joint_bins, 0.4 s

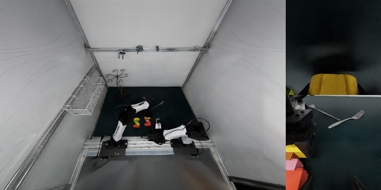R joints 85 92 36 -26 65 81, 169 -82 68, 91 0 -42, 0 -100 0, 55. L joints -47 124 95 -67 10 -45, 241 5 32, -21 -4 -98, -2 -100 5, 63. Camera -133 65 886, 64 -1 -77, -2 -100 0

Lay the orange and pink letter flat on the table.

128 128 128 128 128 128 148 128 128 128 128 128 129 63
